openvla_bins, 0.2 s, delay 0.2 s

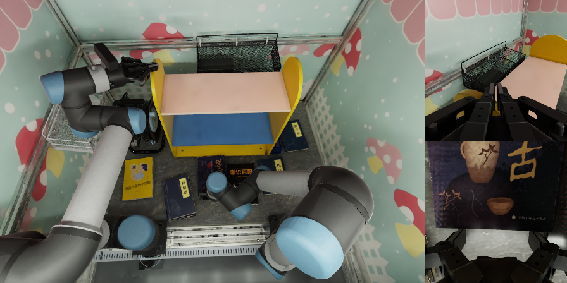R 10 275 1060, -2 45 89, 100 -4 4, 85. L -198 -246 721, 74 -38 55, 62 70 -35, 4. Camera 1075, 1 -48 -88

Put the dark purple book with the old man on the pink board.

128 128 128 128 128 128 255 128 128 128 128 128 128 11
